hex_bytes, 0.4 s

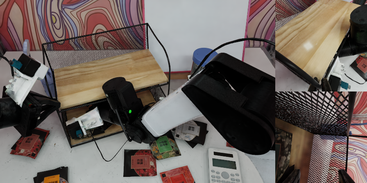R -157 505 443, -75 36 56, -23 -93 29, 51. L -196 384 339, 57 51 64, 75 -1 -66, 4. Camera 572, -1 71 70, 100 2 0

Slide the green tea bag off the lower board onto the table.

8027F97FB7FA8037FF727800800800800800800FE7
